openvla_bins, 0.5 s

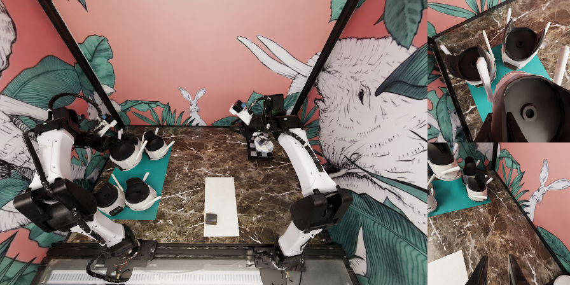R 80 -69 661, -76 -3 65, 41 -79 45, 24. L -457 3 705, 18 13 97, 90 38 -22, 17. Camera 795, 1 -64 -77

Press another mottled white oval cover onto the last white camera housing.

128 128 129 127 129 128 63 127 160 166 127 129 128 0
